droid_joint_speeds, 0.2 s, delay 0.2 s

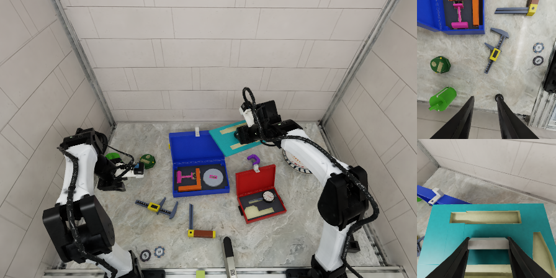R joints 23 110 99 -35 -8 1, 484 -82 215, 59 39 -71, 45 -88 -11, 60. L joints 22 92 84 -82 15 106, 275 360 179, 8 -24 -97, -99 -9 -6, 39. Camera -122 66 886, 65 -1 -76, -1 -100 1

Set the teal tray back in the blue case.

[0.28, -0.02, -0.10, -0.04, 0.33, 0.24, 0.46, 0.00, 0.00, 0.00, 0.00, 0.00, 0.00, 0.58]
